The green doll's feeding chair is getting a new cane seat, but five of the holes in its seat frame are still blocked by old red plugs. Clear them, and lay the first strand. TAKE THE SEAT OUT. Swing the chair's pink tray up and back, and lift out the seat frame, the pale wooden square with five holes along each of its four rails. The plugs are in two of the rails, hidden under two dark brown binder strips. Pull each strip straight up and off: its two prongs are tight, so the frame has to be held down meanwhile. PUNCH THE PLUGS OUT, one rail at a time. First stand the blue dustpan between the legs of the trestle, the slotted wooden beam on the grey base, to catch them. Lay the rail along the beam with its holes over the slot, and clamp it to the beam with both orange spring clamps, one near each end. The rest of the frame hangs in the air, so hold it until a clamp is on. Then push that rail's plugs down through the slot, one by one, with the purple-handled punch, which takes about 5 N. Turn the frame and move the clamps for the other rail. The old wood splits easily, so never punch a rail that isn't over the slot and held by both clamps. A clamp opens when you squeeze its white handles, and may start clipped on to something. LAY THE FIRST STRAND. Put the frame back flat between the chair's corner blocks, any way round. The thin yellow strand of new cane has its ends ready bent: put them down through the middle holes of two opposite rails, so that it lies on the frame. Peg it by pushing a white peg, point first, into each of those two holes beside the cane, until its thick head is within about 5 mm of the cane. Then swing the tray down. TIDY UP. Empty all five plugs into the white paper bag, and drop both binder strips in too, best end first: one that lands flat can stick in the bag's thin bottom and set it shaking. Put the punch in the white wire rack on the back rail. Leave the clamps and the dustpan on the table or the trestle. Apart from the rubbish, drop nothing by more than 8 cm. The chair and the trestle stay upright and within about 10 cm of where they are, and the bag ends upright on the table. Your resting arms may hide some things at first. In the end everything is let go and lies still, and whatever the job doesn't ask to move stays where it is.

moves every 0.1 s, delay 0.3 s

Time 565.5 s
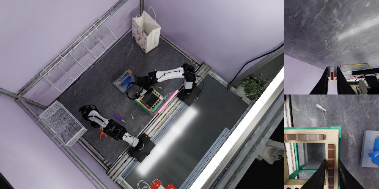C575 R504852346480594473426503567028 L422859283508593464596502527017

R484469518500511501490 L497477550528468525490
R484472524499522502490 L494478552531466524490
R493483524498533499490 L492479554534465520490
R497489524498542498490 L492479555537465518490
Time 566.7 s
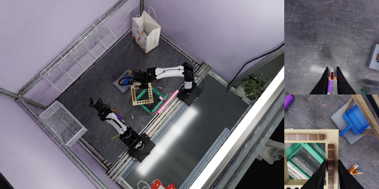C575 R500846361472596498501502600028 L427846320471589535540478589017

R492486528500547504490 L489448567557487495490
R496490526500542502490 L490445567558491493490
R499491521501531502490 L493448564556497490490
R500490516501523502490 L496455560555502487490
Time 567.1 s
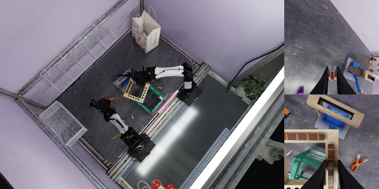C575 R498842366471595512547503588028 L427841334466569564519439577017

R500489512502515503490 L499469534548514486490
R498489510502509503490 L502478511543524487490
R497490509502506503490 L506487489533530492490
R496490508502504503490 L507490477526531497490
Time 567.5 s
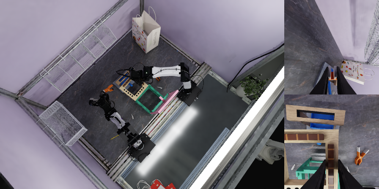C575 R498842369476595518567503574028 L425836349476537590501408538017

R496490508502503503490 L515487483520528502490
R497491507502502503490 L519485490516524505490
R498494504 L517485496512517507490
R499497502 L512487499509511507490
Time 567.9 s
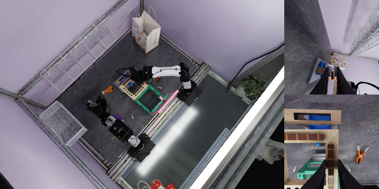C575 R498841370475595520570503572028 L422839341498519598493402519017

R499497500 L508490500506507507490
R499497500 L504493500505504506490
R500498500 L502495500504502506490
R500498499 L501495500504502506490
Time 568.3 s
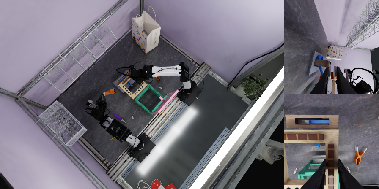C575 R497840371475595521570503571028 L425836341508513599495401514017

L500496500503501505490
L500497500503501504490
L499497499502500503490
L499498499
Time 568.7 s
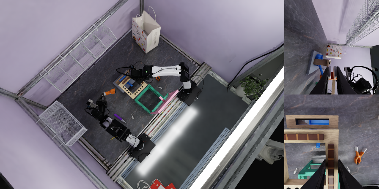C575 R497840371475595521570503571028 L426836341510511599498401512017

hold
hold
hold
hold
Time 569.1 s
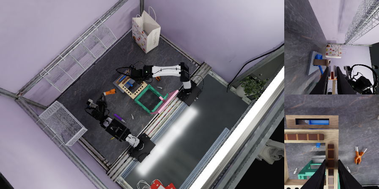C575 R497840371475595521570503571028 L426835341510510599500400510017

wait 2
R494502508
R488506515
R488506514
R484509515
R483515512499499498490
R483519511499499497490
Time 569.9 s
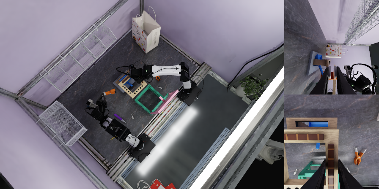C575 R496839375473594522571504570028 L426835340510510599500400510017

R487518507499499496490
R489515506498498497490
R490513505498498498490
R492512504498498498490
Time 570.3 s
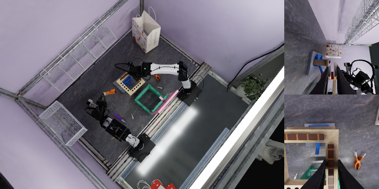C575 R493841379474594523572503569028 L426835340510510599500400510017

R493513503498499497490
R493513500498498497490
R494513498498498497490
R496513498498498497490
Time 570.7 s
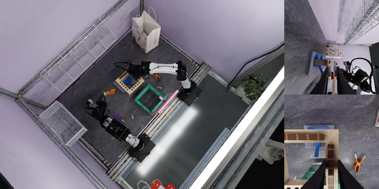C575 R492841381473594523572504569028 L426835340510510599500400510017

R496515498498499497490
R497516499499499497490
R498513499
R498510500
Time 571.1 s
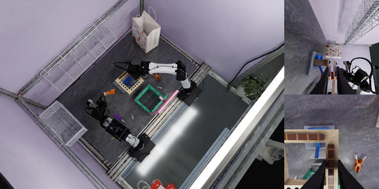C575 R491842380474594522571504570028 L426835340510510599500400510017

R499511500
R501514499
R502514499
R503513499
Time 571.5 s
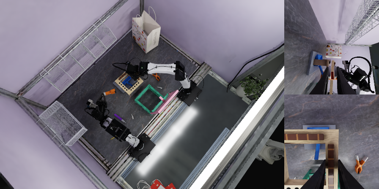C575 R490843380473594522571504570028 L426835340510510599500400510017

R502510499
R503510499
R503510499
R503510499
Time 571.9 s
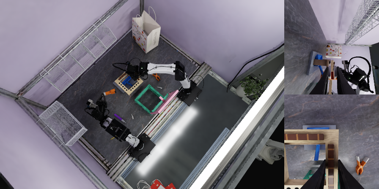C575 R489844380473594522571504570028 L426835340510510599500400510017

R503508499
R502506499
R501504500
R500502500
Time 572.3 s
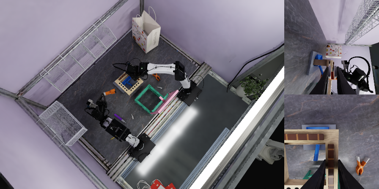C575 R490846380474594522571503570028 L426835340510510599500400510017

hold
hold
hold
hold
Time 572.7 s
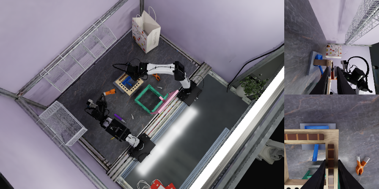C575 R490847380476595521571503570028 L426835340510510599500400510017

L495505511502496501490
L490509521504493501490
L490509521504494501490
L489509524504494500490
L487501522506493502490
L486497523507493503490
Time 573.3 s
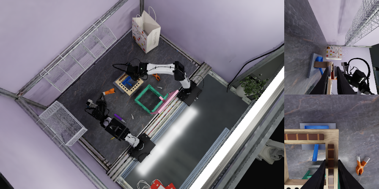C575 R490847380476595521571503571028 L424839343505510599499401510017

L489498519506494502490
L495498516505496501490
L499496514505497501490
L502495514505498501490
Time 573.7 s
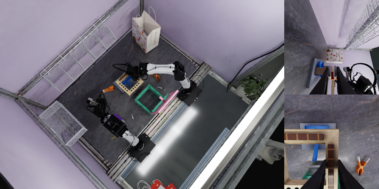C575 R490847380476595521571503571028 L422842348500508600499400508017

L502496512504498501490
L503496510503499501490
L504497509503499501490
L506497509
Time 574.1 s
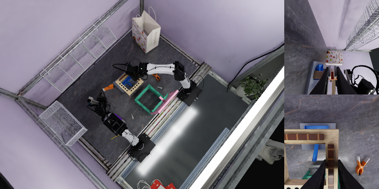C575 R490847380476595521571503570028 L423842351497506600500400506017

L506498508
L504499506
L502500504
L502500503
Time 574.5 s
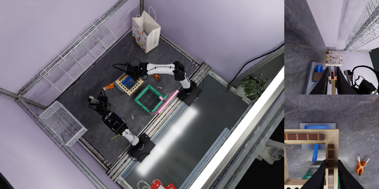C575 R490847380476595521571503570028 L424841352496505600501400505017

L502500503
L502501503
L502501503
L502502503
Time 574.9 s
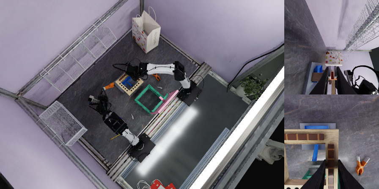C575 R490847380476595521571503570028 L424841353496504600501400504017

L501500502
hold
hold
hold
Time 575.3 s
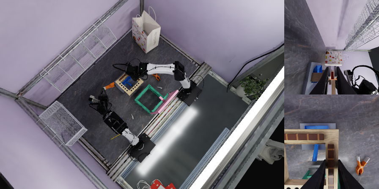C575 R490847380475595521571503570028 L425842353496504600500400504017

L501499501
L503499502
L505499503
L507499504
L508500504
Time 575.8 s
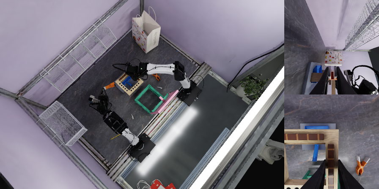C575 R490847380475595521571503570028 L425841353496503600500400503017

L509500503
L506500501
L507501500
L507500500
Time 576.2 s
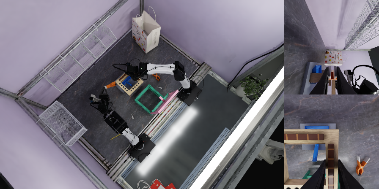C575 R490847380475595521571503570028 L427841355497503600501400503017

L507500500
L505499500
L503498499
L502498498
